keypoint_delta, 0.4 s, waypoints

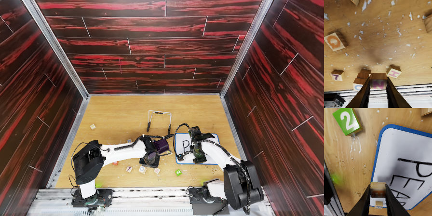R 198 856 288, 2 100 -2, -19 2 98, 29. L -66 855 254, -3 100 -1, 98 2 -18, 29. Camera 908, 0 79 61, 100 0 0

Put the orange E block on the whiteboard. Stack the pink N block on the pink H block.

R545511524490502517508500488 L521494487485499497518501506
